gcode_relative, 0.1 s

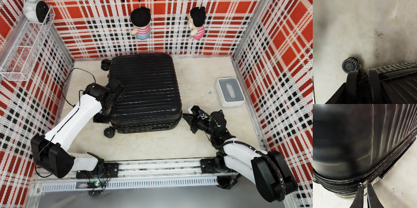R 235 -140 107, 62 72 -30, 76 -65 0, 8. L 212 265 187, 17 35 -92, 99 -3 17, 46. Camera -166 17 930, 50 -1 -86, -4 -100 -1

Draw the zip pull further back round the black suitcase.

T1 G91 G1 X2.4 Y-1.2 Z-1.3 A0.0 B0.3 C2.1 S0.0
T2 G91 G1 X0.0 Y0.0 Z0.0 A0.0 B0.0 C0.0 S0.8
